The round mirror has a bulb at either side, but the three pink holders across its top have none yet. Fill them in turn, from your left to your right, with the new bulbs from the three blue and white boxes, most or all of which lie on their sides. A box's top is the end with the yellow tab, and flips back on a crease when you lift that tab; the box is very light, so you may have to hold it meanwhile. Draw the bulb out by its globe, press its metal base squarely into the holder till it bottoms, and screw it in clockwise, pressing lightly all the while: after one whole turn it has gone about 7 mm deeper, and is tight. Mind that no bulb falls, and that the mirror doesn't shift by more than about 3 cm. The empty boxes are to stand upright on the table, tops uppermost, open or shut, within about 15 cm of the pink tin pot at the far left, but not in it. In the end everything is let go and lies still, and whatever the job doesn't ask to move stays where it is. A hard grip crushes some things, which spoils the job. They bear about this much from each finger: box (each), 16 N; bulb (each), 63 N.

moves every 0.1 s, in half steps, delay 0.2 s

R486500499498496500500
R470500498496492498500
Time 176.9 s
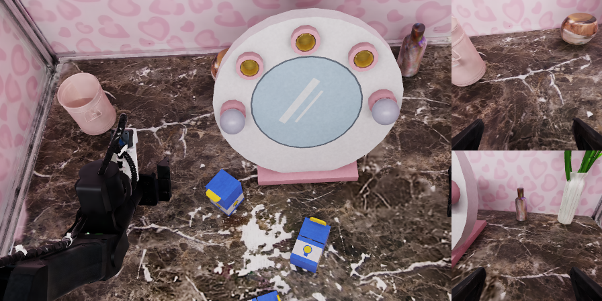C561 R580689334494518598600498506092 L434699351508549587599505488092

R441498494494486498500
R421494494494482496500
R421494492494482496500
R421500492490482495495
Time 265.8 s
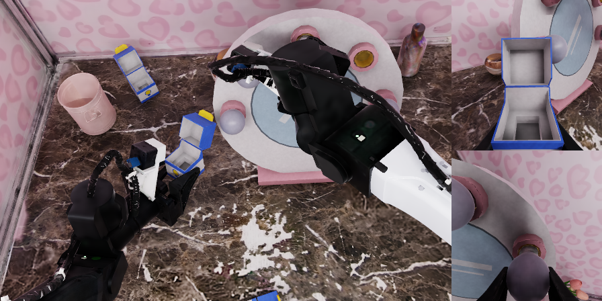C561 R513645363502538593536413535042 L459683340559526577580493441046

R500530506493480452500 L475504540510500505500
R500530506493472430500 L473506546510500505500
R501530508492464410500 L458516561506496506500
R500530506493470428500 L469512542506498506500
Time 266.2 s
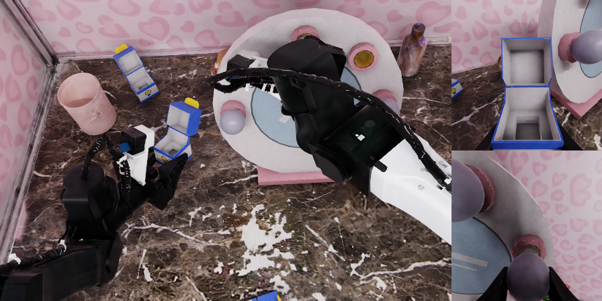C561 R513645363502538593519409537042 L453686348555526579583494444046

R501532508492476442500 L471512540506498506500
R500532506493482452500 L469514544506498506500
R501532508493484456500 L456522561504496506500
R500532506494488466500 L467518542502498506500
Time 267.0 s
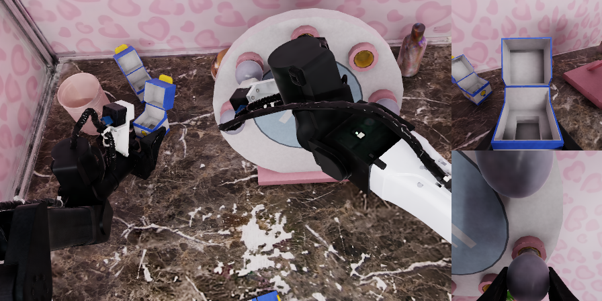C561 R513644364501537593465413535042 L440691366547526584588496452046

R500532506494516532500 L466548563498496506500
R498532506494522551500 L483540543
R498532506494536583500 L495540536500498506500
R500530506494548607500 L504544534
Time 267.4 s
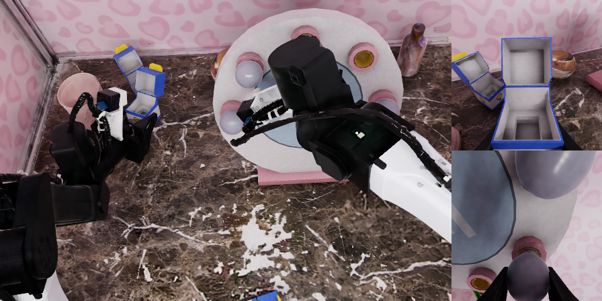C561 R513644364501538593453418533042 L434697377543527586590496456046

R498532506495558631500 L506548528
R500530506494562643500 L507546516
R500530506494566649500 L506538506
R500530506495566653500 L506532506
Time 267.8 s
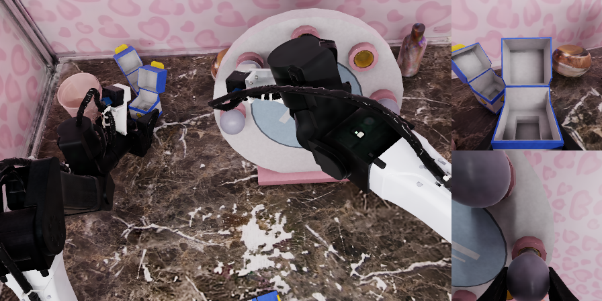C561 R513645364501538593506408538042 L433703382542528586590497457046

R500530506495568653500 L504532506
R500530506495568653500 L504534504
R500530506496550611500 L504524504
R500528506496550613500 L504516502
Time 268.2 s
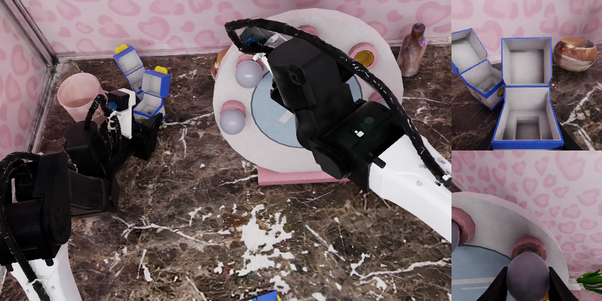C561 R512645364502538592575439524042 L433708383542529586590497457046

R500530506495554621500 L504508500
R500530506496560639500 L506508500
R500530506494564647500 L504510498
R500530506495566651500 L504512498
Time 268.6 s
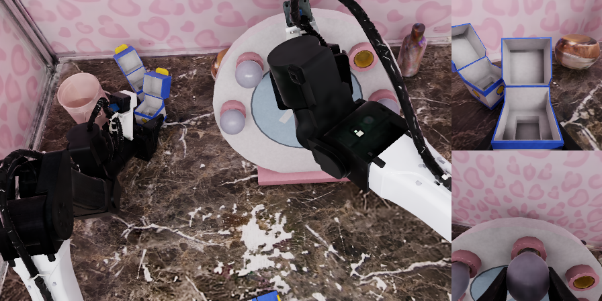C561 R511645364502539592600492502042 L433709384542528587590498457046

R500530504495566651500 L504510498
R500530504495566653500 L502508498
R500530504495566653500 L502504498
R498530504495568653500
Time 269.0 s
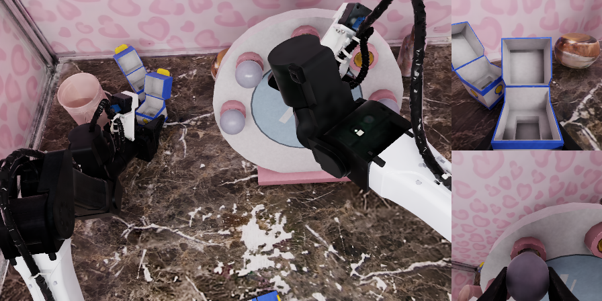C561 R511644365501540592576560474042 L434710384542528586590498457046

R498530504495568653500
R498524504496548609500 L500504498
R498518504499530566500 L500504498
R498512502500514532500 L500504498
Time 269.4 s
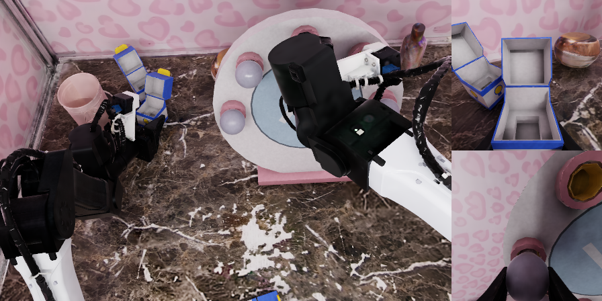C561 R511643365500540592506592460042 L434710384542528587590499457046

R498506504503508514500
R498500504504504506500
R498500504504504504500
R498498504504504504500
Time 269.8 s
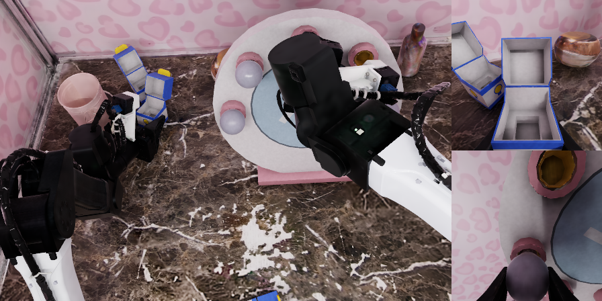C561 R511643365500540592485591461042 L434710384542528587590499457046

R498500504504504504500
hold
R498500504
R498500504
R500500504
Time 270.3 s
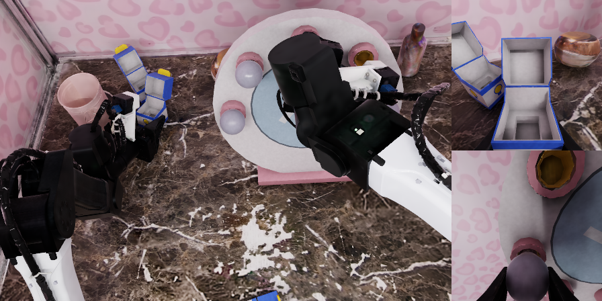C561 R511643365500540592484591461042 L434710384542528587590499457046

R500500504
R500500504
hold
hold
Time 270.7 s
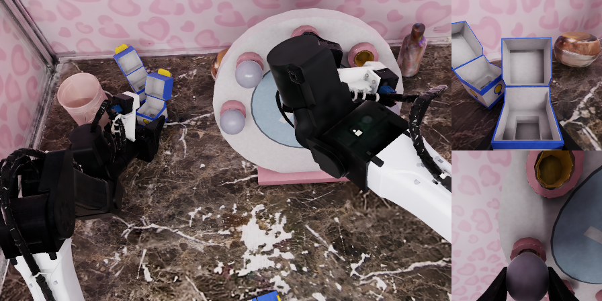C561 R511643365501539592483591462042 L434710384542528586590499457046

hold
hold
hold
R500498504502498500534
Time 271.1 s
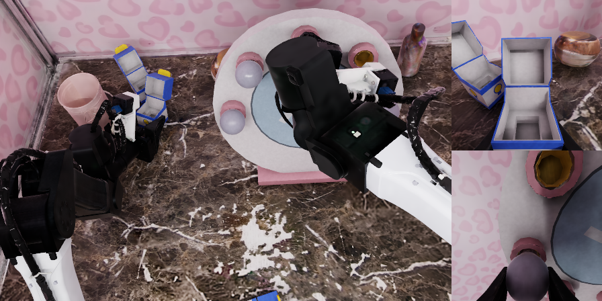C561 R511643365501538592483591462042 L434710384542528586590499457046

R498498504502498500534
R502506500498498498521
R503520492489498493500
R505526490487498491500
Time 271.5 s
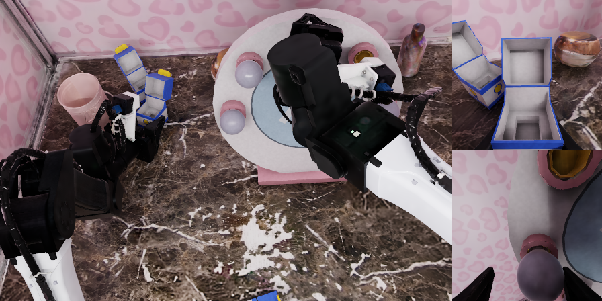C561 R511640367500533594479592468075 L434710383542528586590499457046

R503526490487498491500
R503522492490482447500 L500492500
R502514494491466404500 L500482500
R502508496495452370500 L500480500500500500514
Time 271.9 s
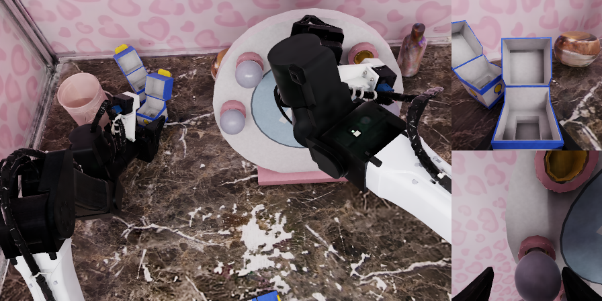C561 R511642367501535594482592465075 L434710383542528586590499457046

R502506496496444354500 L502478500500500500508
R500504496495442346500 L502472500500500500512
R502504496497440340500 L500468502502500500507
R502502498497440338500 L493456490504500500505
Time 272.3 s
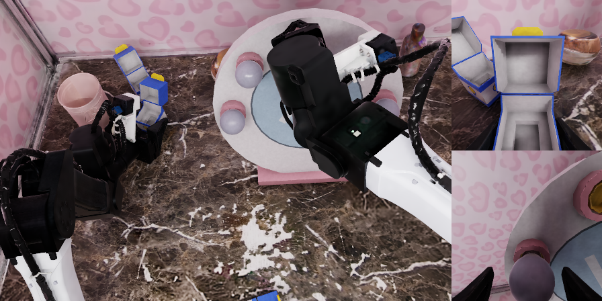C561 R511643366501537593541584466075 L434711383542529586590499457058

R502500498497438338500 L486446479
R502498498497438338500 L481436463
R502498498497438338500 L475428458504500502500
R502496498499438340500 L471422454492502507505
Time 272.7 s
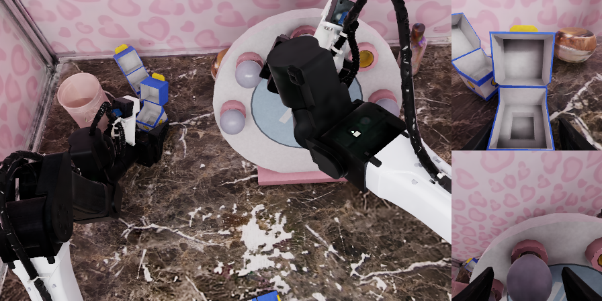C561 R511645366502537593595529486075 L434710380542531586590497457064

R500496498499438340500 L475418452483504513505
R502496498499438340492 L479426453475504514506
R502494498499438342492 L484448449469504514500
R502494498500456386481 L498484450467508510500
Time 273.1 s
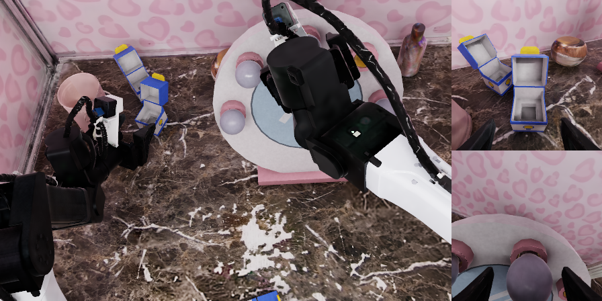C561 R512646365503537593587453516074 L429699374539534585591499458069

R502494498501472430486 L511498453470510508500
R502494500502486466475 L528494442470514508500
R500492500501494484481 L541480431472520508500
R500490502502496494490 L540468437478518508500
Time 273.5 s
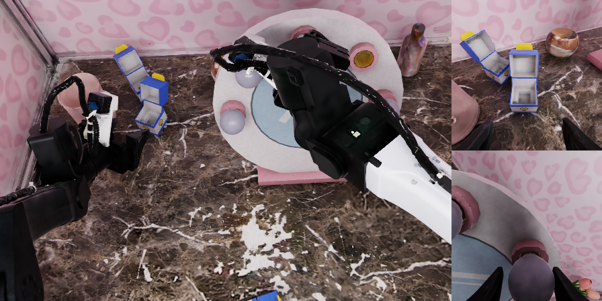C561 R512646365502537593545416532050 L428696367539548578590498456071

R500492504502498500495 L547468432476522508500
R501496508502500502495 L551472426472522506500
R501498512502500504495 L549472424472522506500
R501498512503514538505 L550468420472524506500
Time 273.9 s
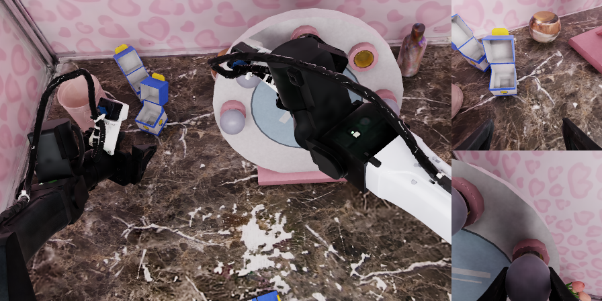C561 R512646365502537593539414533041 L434695357543559568586495450071

R501498512503526572500 L550470416470524508500
R501500512504534588500 L546474421470522508500
R501500512504542606500 L548478414471524510500
R501500512504546620500 L544482411469524514500
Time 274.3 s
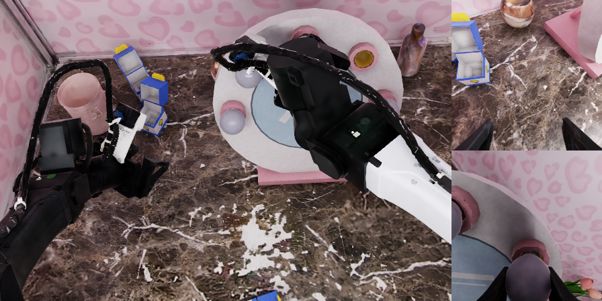C561 R512646365502537593553420530041 L442692347549569554580489441071

R501500512504542610500 L537482421473520514500
R501502512504546616500 L534482419475520518500
R503502512503550624500 L536482415475522522500
R503502512504544612500 L531480424479520522500
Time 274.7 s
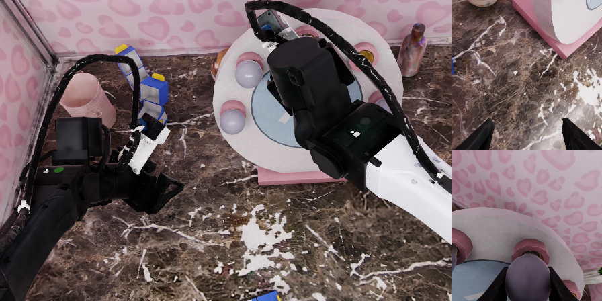C561 R511646365502537593588455516041 L450692336551578537573484434071

R503504512502546618500 L531480424482520523500
R505504512503550624500 L528482420482520525500
R505504512502544612500 L523480428484518523500
R505506512502546616500 L525478424486520525500
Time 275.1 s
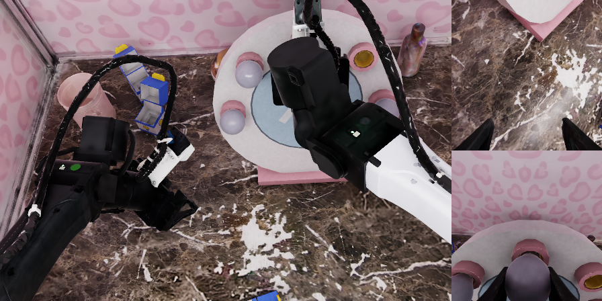C561 R511646366501537593600504497041 L457692325546586522567483427071

R505508512501550624500 L525478422486520529500
R505508512502544612500 L519478428488516527500
R505508512500546616500 L521478426488516527500
R505510512501548622500 L519480424490516531500
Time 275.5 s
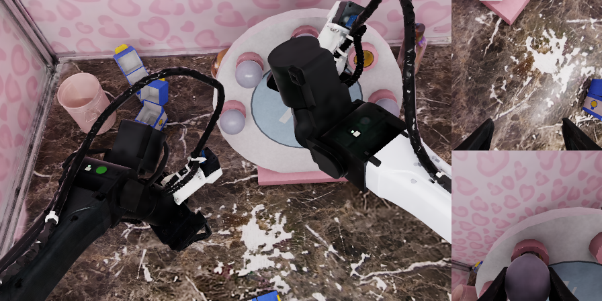C561 R510645366501537593582553478041 L464692314538592509557485419071

R505510512500544608500 L513480433492512527500
R503512512500544614500 L517480429494514528500
R503512512500548620500 L517480427494514532500
R503512510500542606500 L514480437496512530500
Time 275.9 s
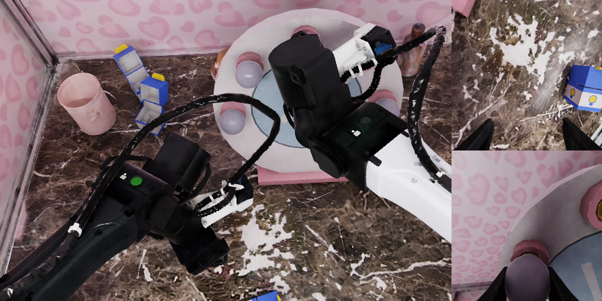C561 R511644367500537593538586466041 L471692304526596501548488413071

R503512510499530576500 L515488435498512530500
R501512510500520552500 L511498433498510532500
R501510510499516536500 L508500439498510530500
R502508506498512528535 L514506439500508526500
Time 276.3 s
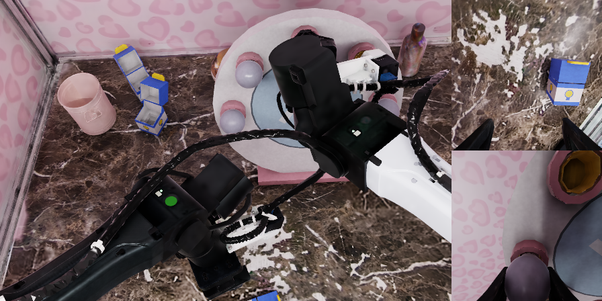C561 R511644367500537593499593463042 L477691294515599498538493408071

R502506500498510524534 L516512441500504524500
R502502496499508516520 L512514447502502522500
R499494480501504510500 L509514455501500518500
R500488466501502508500 L504510468503496514500
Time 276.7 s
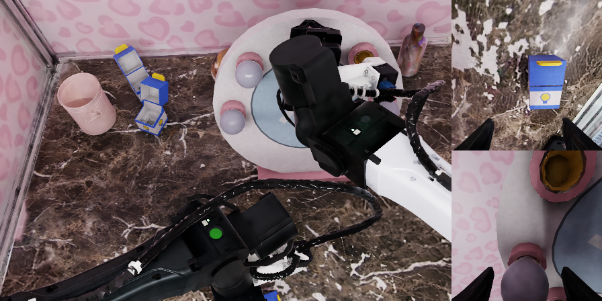C561 R512645367501537593487592463075 L482695283503600497529496404071

R505480456500504506500 L497502482503494510500
R502460448502504506500 L491496491503494508500
R502450448504504506500 L486492499503494508500
R507458453504504506500 L484492499503496508500
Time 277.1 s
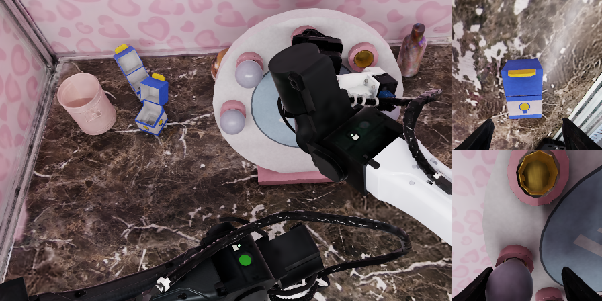C561 R512647365501540592486591461075 L486698278499600496527497404071

R511470461502504504500 L484492499503496508500
R512476465502504504500 L484492499500498506500
R508474467502504504500 L484492497500498506500
R508470467504504504500 L488492497
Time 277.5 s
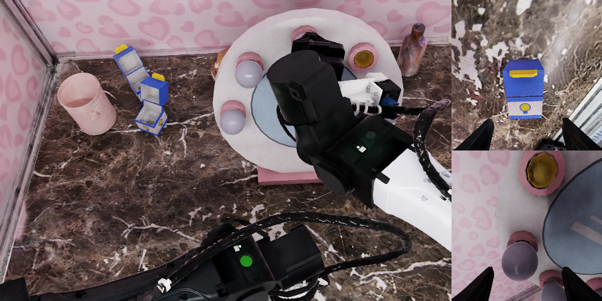C561 R511644360500539592485591461075 L486698278499600497529498404071

R508468467504504504500 L492492499
R508472471504504504500 L498492500
R508474477504504504500 L502492502
R509476481502504504500 L504494502
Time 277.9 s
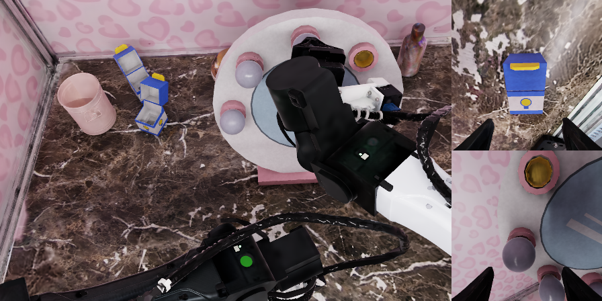C561 R511643357500539592485591461075 L484698278496600497530499404071

R509478483502504504500 L504496502
R509476483504504504500 L502496500
R507474483504504504500 L502496500
R507478485504504504500 L502496502
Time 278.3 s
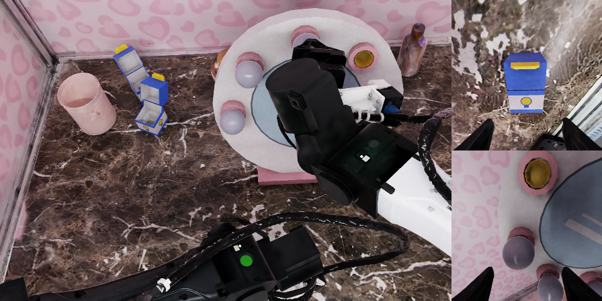C561 R511643357500539592485591461075 L484697278496600497530499404071

R505486492
R504498498
R500504500
R498506500
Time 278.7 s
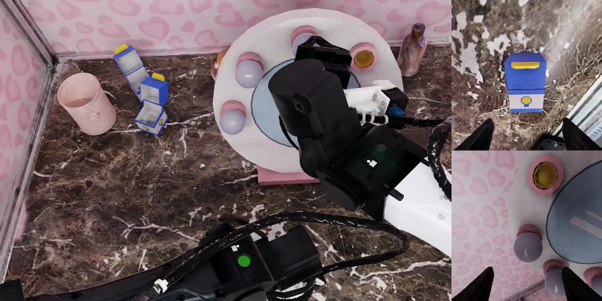C561 R512639355501537593482592464075 L484697278496600498530499404071

R498506500
R498504502
R498504502
R498504502
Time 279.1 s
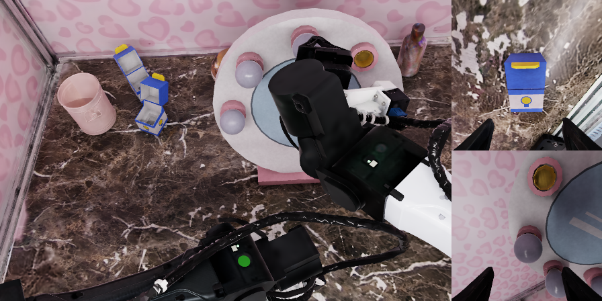C561 R512639355501537593482591464075 L484697278496600498530499404071

R498504502
R498504502
R498504502
R498504502499482456500 L502516500
R498504500498466410500 L502530502
R498504502497452374500 L502548504
R498504502498444354500 L498566502
R498502502497440344500 L496574500498500504495
R498502502497438340500 L496576500498500504495
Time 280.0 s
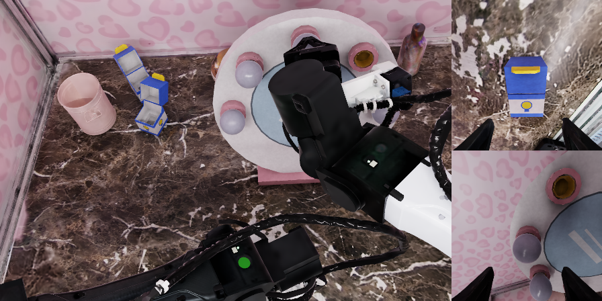C561 R512639354502537593523590463075 L484699278498600498530499404071

R498502502497438338500 L498566502500500502495
R498502502497438338500 L500556502500500500495
R496500502498454382500 L500540502500500500495
R496500502499470426500 L498530502500500502495
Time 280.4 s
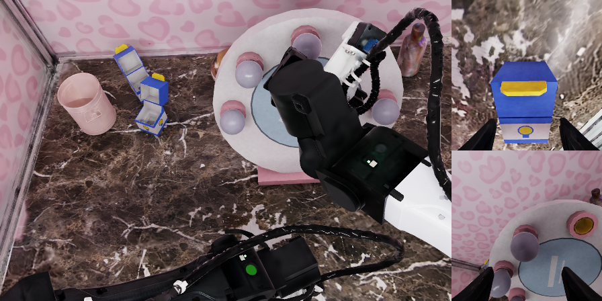C561 R512640354503537593586546479075 L484708278497600498530499405065

R496500502499484462500 L496524500498500504495
R496498502501492482500 L492522499498500504495
R496498502501494490500 L490522497496500506495
R496498502 L488522497496500506495
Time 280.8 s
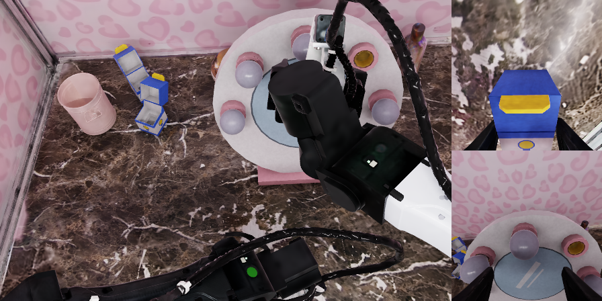C561 R512641354503537593599510492075 L485709278499600499530499405057

R496498502 L488518497496500506495
R496498502 L492512499498500504495
R496498502 L498504500500500500495
R496498502 L500500500500502500495
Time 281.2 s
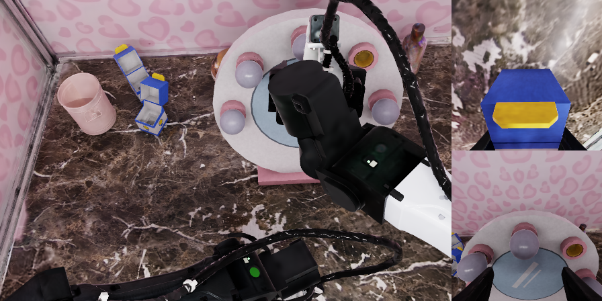C561 R512641354503537593600505494075 L484712278496600497530499405050

R496500502
hold
hold
hold
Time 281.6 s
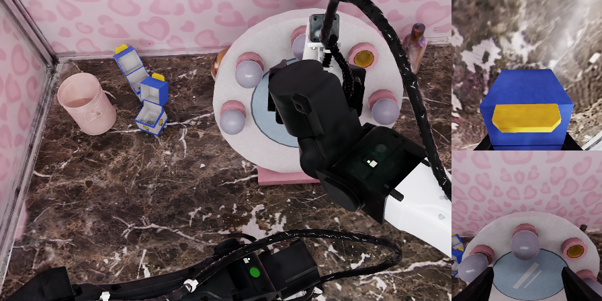C561 R512640354503537593600506495075 L484712278496600498530499405046

L500500500500500500495
L500500500500500500495
L498500500500500500495
L500500500500500500508
